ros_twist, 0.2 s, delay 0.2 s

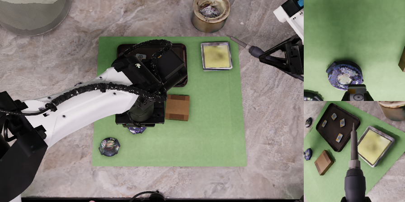R 350 -240 124, 17 77 -62, 61 -58 -55, 18. L 228 35 48, 1 -1 -100, 1 -100 1, 17. Camera 0 5 859, 32 1 -95, 0 -100 -1

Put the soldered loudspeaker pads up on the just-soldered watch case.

right_twist: {linear: {x: 0.000, y: 0.000, z: 0.000}, angular: {x: 0.00, y: 0.00, z: 0.00}}
right_gripper: {position: 0.000}
left_twist: {linear: {x: -0.003, y: 0.003, z: -0.028}, angular: {x: 0.06, y: 0.05, z: -0.01}}
left_gripper: {position: 0.010}
